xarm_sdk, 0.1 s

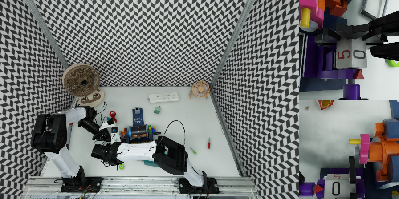R 206 128 89, 70 9 -70, 14 -99 1, 16. L 226 191 81, -29 -68 -67, -86 -13 50, 12. Camera -114 -60 871, 64 1 -77, 1 -100 -1
right.set_servo_cartesian([206.0, 127.7, 89.0, 179.1, -45.2, 8.6])
right.set_gripper_position(148)
left.set_servo_cartesian([226.3, 190.7, 81.3, 143.4, -33.1, -59.6])
left.set_gripper_position(107)

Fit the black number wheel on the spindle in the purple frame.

right.set_gripper_position(147)
left.set_servo_cartesian([228.5, 181.1, 84.2, 143.6, -34.7, -59.7])
left.set_gripper_position(0)
